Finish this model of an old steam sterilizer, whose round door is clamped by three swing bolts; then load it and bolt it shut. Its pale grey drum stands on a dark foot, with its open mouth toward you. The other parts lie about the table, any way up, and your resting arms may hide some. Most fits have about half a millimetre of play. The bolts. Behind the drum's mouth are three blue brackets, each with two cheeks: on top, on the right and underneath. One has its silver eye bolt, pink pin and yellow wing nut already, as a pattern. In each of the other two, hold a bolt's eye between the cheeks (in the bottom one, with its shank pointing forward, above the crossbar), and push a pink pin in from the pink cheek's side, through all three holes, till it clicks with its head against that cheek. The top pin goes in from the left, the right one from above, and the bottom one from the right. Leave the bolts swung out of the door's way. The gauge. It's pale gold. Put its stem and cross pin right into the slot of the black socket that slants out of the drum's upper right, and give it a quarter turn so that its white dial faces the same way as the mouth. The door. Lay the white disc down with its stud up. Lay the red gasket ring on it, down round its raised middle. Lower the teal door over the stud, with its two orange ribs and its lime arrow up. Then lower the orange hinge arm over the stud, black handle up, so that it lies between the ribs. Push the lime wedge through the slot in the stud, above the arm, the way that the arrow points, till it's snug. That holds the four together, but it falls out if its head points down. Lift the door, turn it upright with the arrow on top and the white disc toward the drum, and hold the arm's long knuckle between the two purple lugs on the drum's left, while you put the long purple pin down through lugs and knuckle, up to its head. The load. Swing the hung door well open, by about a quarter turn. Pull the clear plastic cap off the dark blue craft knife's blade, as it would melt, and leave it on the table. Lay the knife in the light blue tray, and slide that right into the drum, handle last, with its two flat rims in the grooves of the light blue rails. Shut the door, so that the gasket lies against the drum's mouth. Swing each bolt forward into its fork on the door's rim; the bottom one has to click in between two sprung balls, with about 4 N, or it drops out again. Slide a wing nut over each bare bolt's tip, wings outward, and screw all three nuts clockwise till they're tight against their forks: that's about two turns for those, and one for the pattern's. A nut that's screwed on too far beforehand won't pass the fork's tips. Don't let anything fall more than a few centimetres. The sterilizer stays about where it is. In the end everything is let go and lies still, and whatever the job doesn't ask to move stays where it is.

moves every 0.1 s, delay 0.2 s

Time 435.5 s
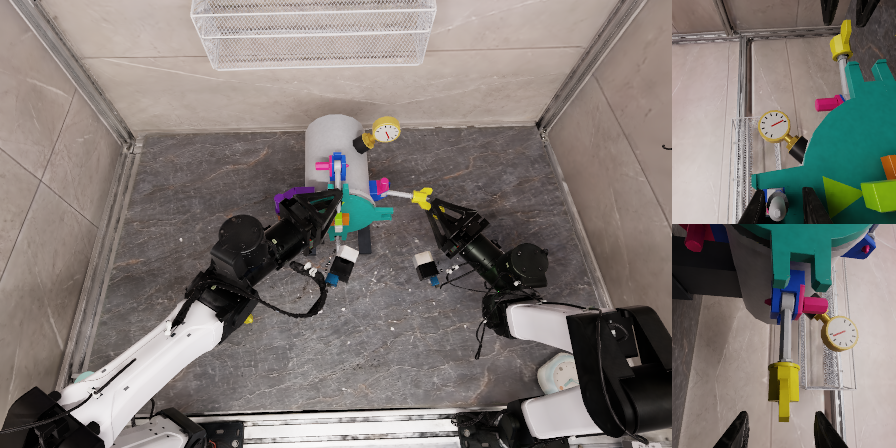C563 R543660343434491575499401487040 L499638334573506568492600499020

R494502506499499500500 L498498503
R493500506 L498498503
R494499505 L498498503
R494499505 L498498503
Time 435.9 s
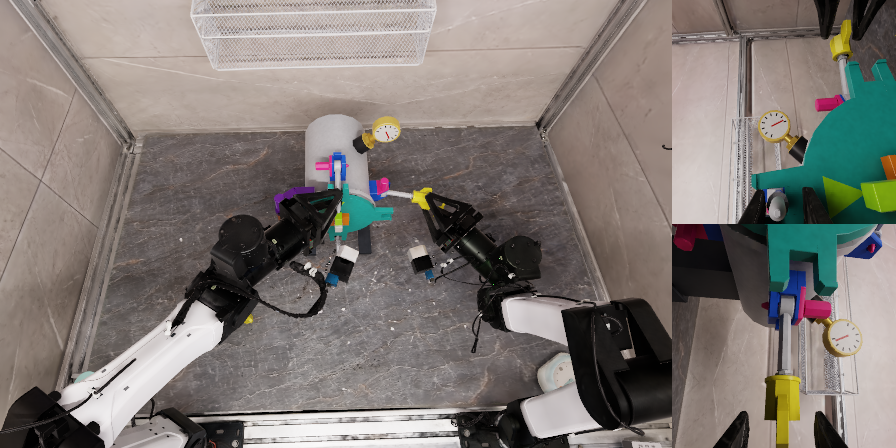C563 R541659346434491575499401487040 L499638334573506568492600499020

R493500505 L498498503
R494501504 L498498503
R496501503 L498498503
R497501502 L498498503
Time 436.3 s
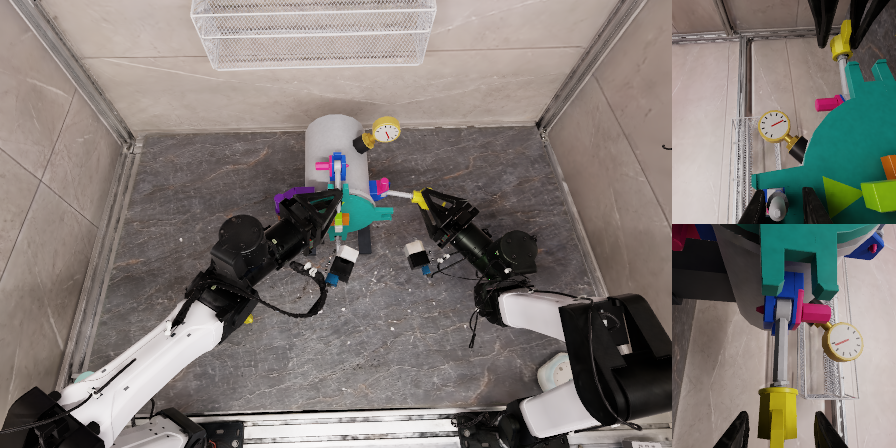C563 R539659348434491574499401487040 L499638334573506568492600499020

R498501501 L498498503
R498501501 L498498503
R498501500 L498498503
R498501500 L498498503
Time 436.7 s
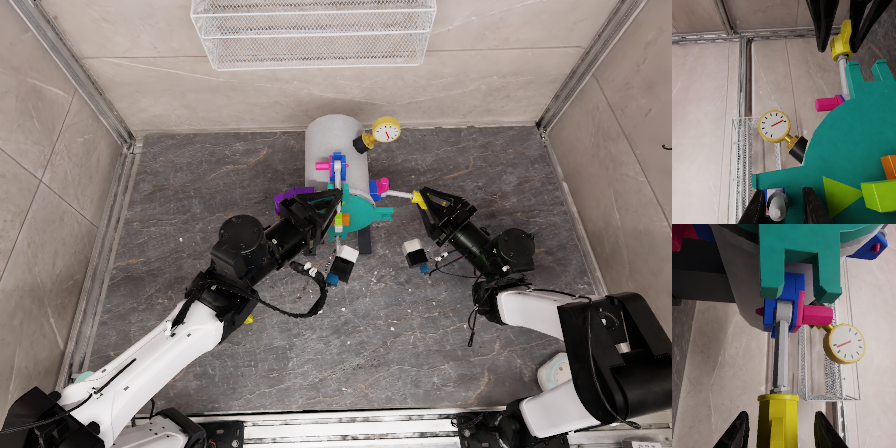C563 R539659348434491574499401487040 L499638334573506568492600499020

L498498503
L498498503
L498498503
L498498503
L498498503
L498498503
L498498503
L498498503
L498498503
L498498503
L498498503
R500500500500499501495 L498498503
R500500500500499501495 L498498503
R500499500500499501495 L498498503
R500497499501499501495 L498498503
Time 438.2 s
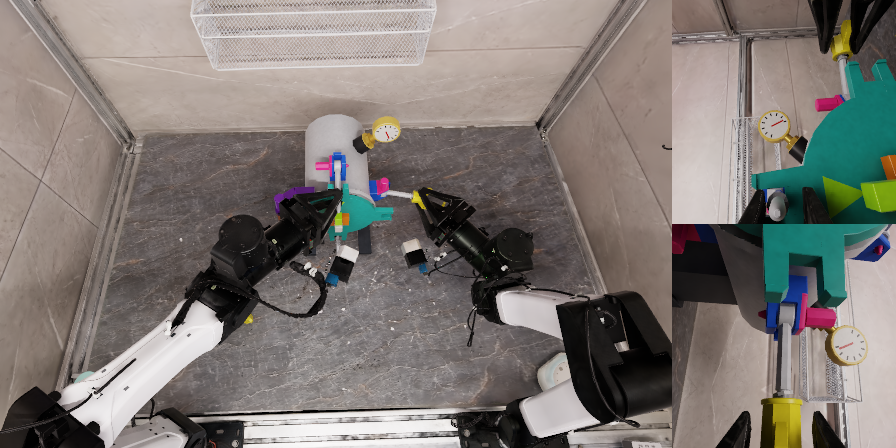C563 R538659348433491574499401488037 L499638334573506568492600499020

R500497499501499501495 L498498503
R500497499501499501495 L498498503
R500497499501499501495 L498498503
R500498499501500500495 L498498503
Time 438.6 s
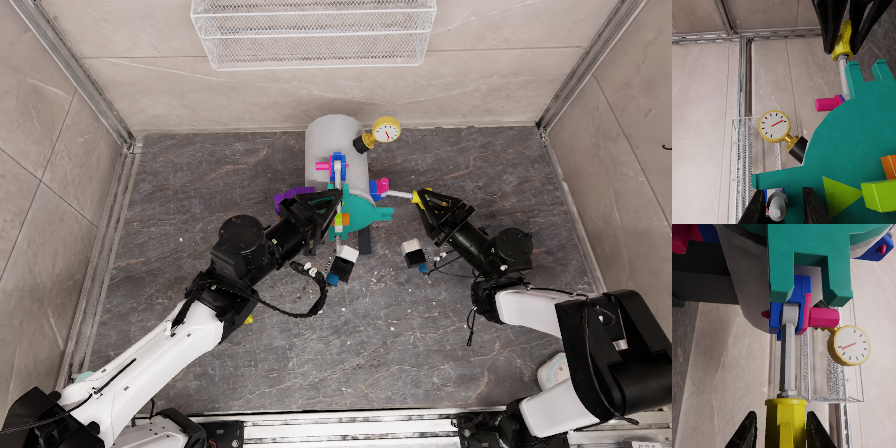C563 R538659349433491574499401488030 L499638334573506568492600499020

R500499499500500500495 L498498503
R500500500500500500495 L498498503
R500500500500500500495 L498498503
R500500500500500500495 L498498503
